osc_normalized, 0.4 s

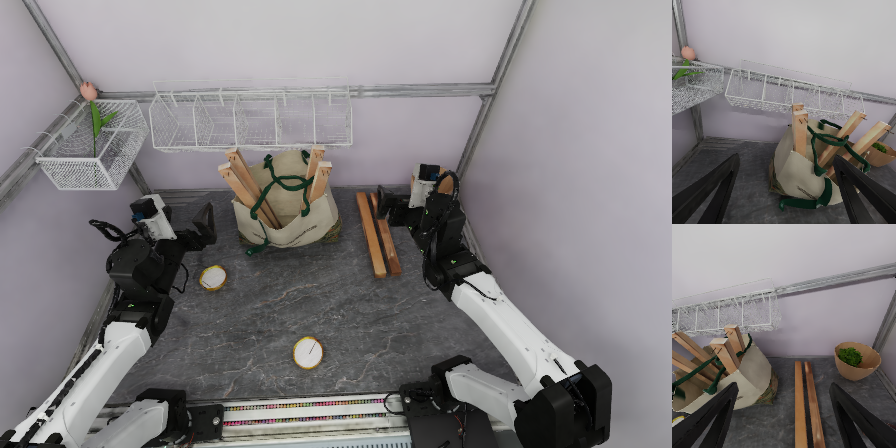R 369 -231 343, 98 13 -12, 11 -98 -19, 95. L 357 246 333, 99 -16 6, -17 -96 20, 96. Camera -135 -24 855, 63 -7 -77, -10 -99 2

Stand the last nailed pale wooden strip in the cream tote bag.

[-0.023, -0.061, 0.005, 0.009, -0.006, 0.005, -1.00, 0.000, 0.000, 0.000, 0.000, 0.000, 0.000, -1.00]
